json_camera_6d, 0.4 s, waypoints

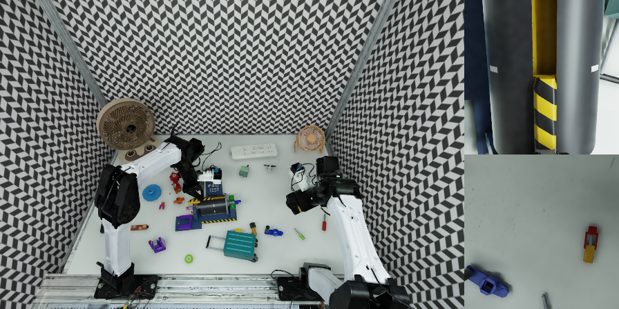R 238 156 759, -17 28 94, 91 -32 26, 92. L -123 165 842, 31 81 49, 9 49 -87, 10. Camera 871, -1 -64 -77
{"right": {"position": [0.238, 0.156, 0.759], "rotation": [-0.378, -0.904, 0.201, 0.909, -0.322, 0.264], "gripper": 0.092}, "left": {"position": [-0.123, 0.165, 0.842], "rotation": [0.946, -0.313, -0.080, 0.090, 0.491, -0.867], "gripper": 0.010}}

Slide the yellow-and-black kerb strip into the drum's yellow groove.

{"right": {"position": [0.238, 0.156, 0.759], "rotation": [-0.378, -0.904, 0.200, 0.909, -0.322, 0.264], "gripper": 0.092}, "left": {"position": [-0.107, 0.163, 0.843], "rotation": [0.939, -0.330, -0.100, 0.080, 0.491, -0.868], "gripper": 0.000}}
